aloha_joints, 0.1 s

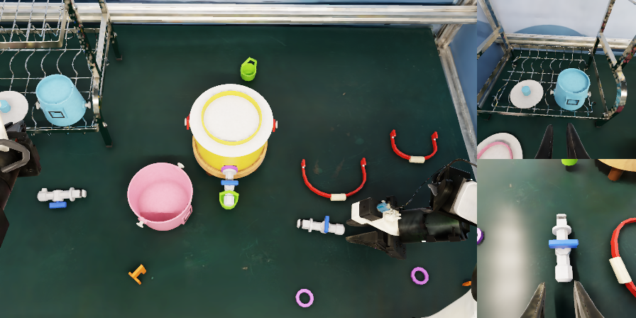R joints -22 101 43 -48 -48 -110, 236 -266 36, 13 76 -64, 99 -17 0, 30. L joints 5 68 35 8 1 0, 378 332 188, 90 6 -43, 7 -100 1, 14. Camera -4 4 866, 43 -6 -90, -3 -100 5
[0.080, 1.190, 0.615, 0.137, 0.020, -0.003, 0.15, -0.381, 1.768, 0.757, -0.832, -0.843, -1.914, 0.31]

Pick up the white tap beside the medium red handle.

[0.080, 1.190, 0.615, 0.137, 0.020, -0.003, 0.15, -0.352, 1.777, 0.737, -0.752, -0.852, -1.863, 0.32]
